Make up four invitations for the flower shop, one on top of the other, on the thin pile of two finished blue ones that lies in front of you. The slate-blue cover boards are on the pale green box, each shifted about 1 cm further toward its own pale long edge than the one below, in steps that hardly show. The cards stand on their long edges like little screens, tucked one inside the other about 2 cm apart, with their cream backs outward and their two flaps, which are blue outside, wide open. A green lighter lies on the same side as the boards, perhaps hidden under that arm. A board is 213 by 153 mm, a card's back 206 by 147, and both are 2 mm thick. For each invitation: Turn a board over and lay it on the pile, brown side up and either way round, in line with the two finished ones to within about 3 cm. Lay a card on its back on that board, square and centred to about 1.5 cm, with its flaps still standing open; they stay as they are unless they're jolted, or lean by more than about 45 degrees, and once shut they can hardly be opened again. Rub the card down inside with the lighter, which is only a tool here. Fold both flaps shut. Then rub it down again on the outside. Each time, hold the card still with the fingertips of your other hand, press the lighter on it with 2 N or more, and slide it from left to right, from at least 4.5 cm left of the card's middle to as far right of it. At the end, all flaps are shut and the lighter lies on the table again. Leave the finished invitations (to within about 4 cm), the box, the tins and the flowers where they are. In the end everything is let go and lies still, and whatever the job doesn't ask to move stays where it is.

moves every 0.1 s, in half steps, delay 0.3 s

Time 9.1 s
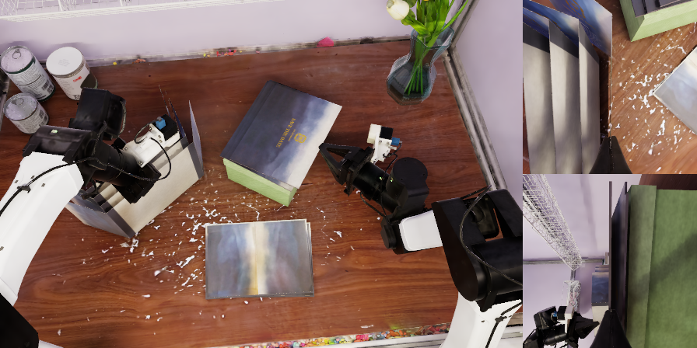C564 R522687354425507565505600495001 L442680333523594526571502430002

R511496491490498497499 L522496459494492504500
R507512490486498497499 L514506471494490506500
R508506492490498497499 L509510477494490506500
R508496494 L505512480496492506500
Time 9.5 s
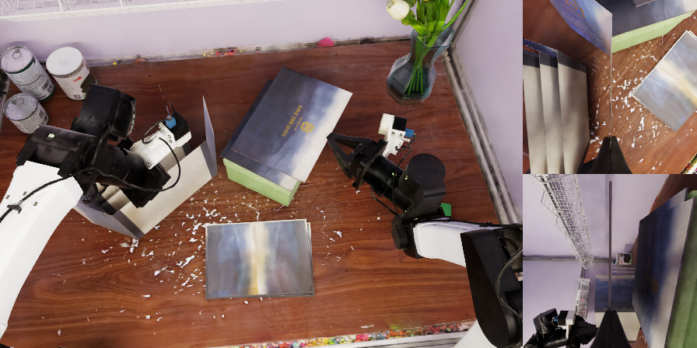C564 R524673352425503566504600500001 L450670327526593527569502427002

R506494496 L503514482496492506500
R506496496 L503514484496494506500
R504498496 L503516484496494506500
R504496496 L505516482496494506500
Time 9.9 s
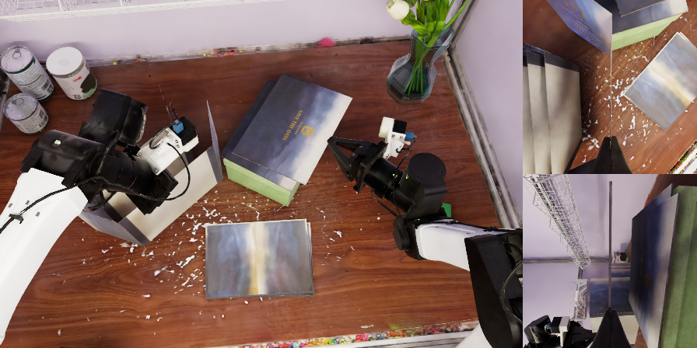C564 R524675351425506566505600496001 L453669324525593527570502428002

R504496498 L503516484496494506500
L499516488496494504500
L494518494496494504500
L492518496498496506500
